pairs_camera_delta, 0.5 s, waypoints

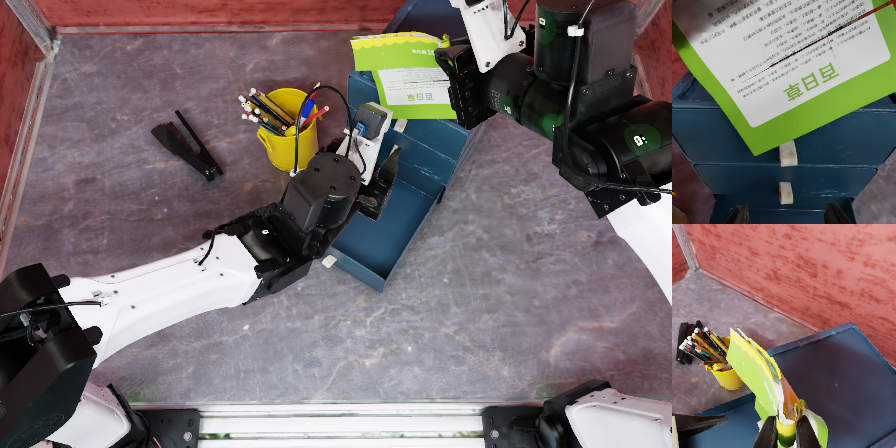R 124 -186 582, -44 -52 73, 84 -53 12, 9. L 59 -101 713, 50 -63 60, 85 47 -22, 40. Camera 822, -1 -39 -92

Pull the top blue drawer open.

R: position x=+12 y=-35 z=-27 rotation rx=+6.0 ry=-4.7 rz=-3.6 grip=-4 | L: position x=+1 y=+2 z=+4 rotation rx=-0.5 ry=-1.0 rz=+1.5 grip=-2
